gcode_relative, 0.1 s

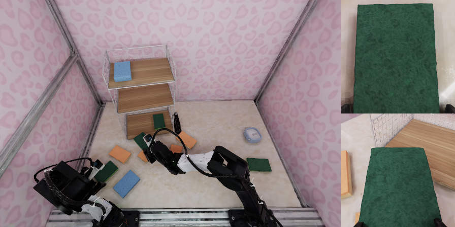R 331 179 79, 66 59 -47, 67 -75 0, 58. L 183 435 14, 40 -35 -84, -65 -76 0, 89. Camera -113 57 894, 64 0 -77, -1 -100 -1

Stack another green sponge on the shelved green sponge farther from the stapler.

T1 G91 G1 X11.4 Y5.0 Z-2.2 A0.2 B-0.3 C-0.7 S17.5
T2 G91 G1 X-0.3 Y-0.4 Z0.2 A0.0 B0.0 C0.0 S89.5
